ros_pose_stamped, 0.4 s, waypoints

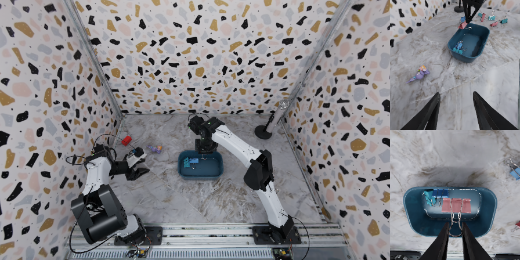R 353 9 133, 14 2 -99, 0 -100 -2, 20. L 265 296 153, 39 -70 -59, -87 -49 0, 59. Camera -123 74 891, 64 -2 -77, -1 -100 2
right_pose: {position: {x: 0.3531, y: 0.0088, z: 0.1326}, orientation: {x: -0.998, y: 0.002, z: -0.070, w: 0.009}}
right_gripper: {position: 0.0201}
left_pose: {position: {x: 0.2654, y: 0.2958, z: 0.1534}, orientation: {x: 0.771, y: -0.451, z: 0.388, w: 0.229}}
left_gripper: {position: 0.0595}

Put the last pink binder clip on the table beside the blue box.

right_pose: {position: {x: 0.2477, y: -0.0901, z: 0.1394}, orientation: {x: -1.000, y: 0.001, z: -0.028, w: 0.013}}
right_gripper: {position: 0.0000}
left_pose: {position: {x: 0.2653, y: 0.2957, z: 0.1534}, orientation: {x: 0.771, y: -0.451, z: 0.387, w: 0.230}}
left_gripper: {position: 0.0600}
